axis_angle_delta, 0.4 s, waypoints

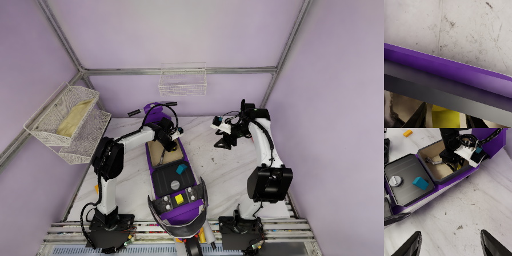R 308 -193 267, 13 71 -69, 98 -19 -1, 71. L 398 48 68, 22 -29 -93, -79 -61 0, 42. Camera -142 -89 869, 65 2 -76, 2 -100 -1

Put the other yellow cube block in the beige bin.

right position: 0.0 0.0 0.0; gripper: 7.0
left position: -1.3 0.7 1.6; rotation: 0.46 0.89 0.00 3.7
